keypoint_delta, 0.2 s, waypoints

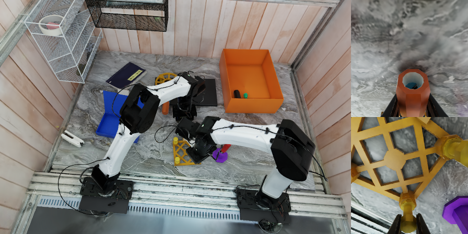R 107 839 321, 0 100 3, 81 -2 58, 19. L 49 870 498, 0 98 -18, 100 1 8, 29. Camera 894, 1 85 52, 100 -1 0

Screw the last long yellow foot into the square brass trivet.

R502502499504500506503500490 L498500504474499499531500503
